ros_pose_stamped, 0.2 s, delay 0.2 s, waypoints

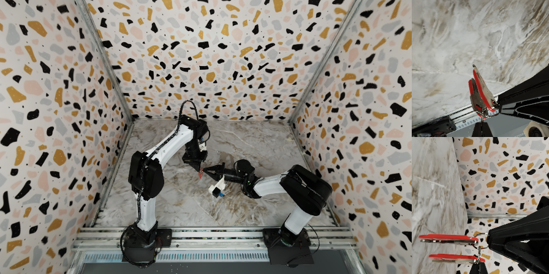R 254 55 155, 27 96 -10, 6 9 99, 2. L 253 90 173, -27 -19 -94, -25 -93 26, 2. Camera -144 77 874, 64 -3 -76, -1 -100 3
right_pose: {position: {x: 0.2544, y: 0.0550, z: 0.1552}, orientation: {x: 0.115, y: 0.734, z: 0.665, w: 0.078}}
right_gripper: {position: 0.0015}
left_pose: {position: {x: 0.2526, y: 0.0897, z: 0.1732}, orientation: {x: 0.975, y: -0.145, z: -0.122, w: 0.116}}
left_gripper: {position: 0.0016}

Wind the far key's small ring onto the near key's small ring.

right_pose: {position: {x: 0.2473, y: 0.0503, z: 0.1258}, orientation: {x: 0.136, y: 0.755, z: 0.639, w: 0.058}}
right_gripper: {position: 0.0000}
left_pose: {position: {x: 0.2530, y: 0.0902, z: 0.1731}, orientation: {x: 0.976, y: -0.142, z: -0.119, w: 0.111}}
left_gripper: {position: 0.0000}
